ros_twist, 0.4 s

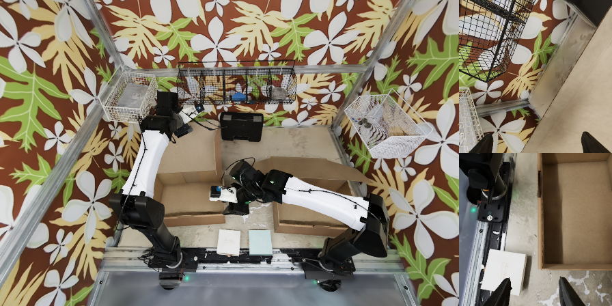R 145 90 209, -8 64 -76, 100 6 -5, 45. L 474 279 338, 78 5 -63, -54 -45 -71, 79. Camera -103 47 878, 59 4 -80, 2 -100 -4

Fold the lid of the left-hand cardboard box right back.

right_twist: {linear: {x: 0.001, y: 0.041, z: -0.045}, angular: {x: -0.01, y: -0.01, z: 0.00}}
right_gripper: {position: 0.045}
left_twist: {linear: {x: 0.000, y: 0.000, z: 0.003}, angular: {x: 0.00, y: -0.01, z: 0.00}}
left_gripper: {position: 0.080}
